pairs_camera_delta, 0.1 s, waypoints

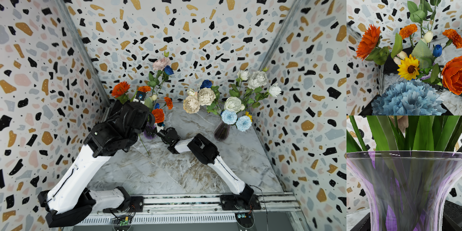R -161 44 919, -78 -62 8, 55 -63 54, 75. L -161 -12 597, -13 -40 91, 92 28 26, 53. Camera 881, 1 -64 -76

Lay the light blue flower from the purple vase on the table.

R: position x=+0 y=+0 z=+0 rotation rx=-0.3 ry=+0.5 rz=-0.4 grip=-6 | L: position x=-9 y=+30 z=+16 rotation rx=-4.3 ry=+3.8 rz=-8.8 grip=-6
